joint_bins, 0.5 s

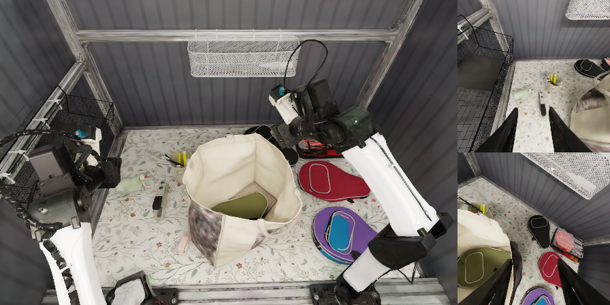R joints 33 94 120 -69 14 -9, 362 -117 383, 73 20 -65, 47 -84 28, 69. L joints 23 55 80 -57 20 13, 264 357 359, 86 0 -52, 0 -100 0, 45. Camera -137 53 865, 64 -2 -77, -2 -100 0

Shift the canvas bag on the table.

128 107 66 168 129 128 189 128 128 128 128 128 128 123
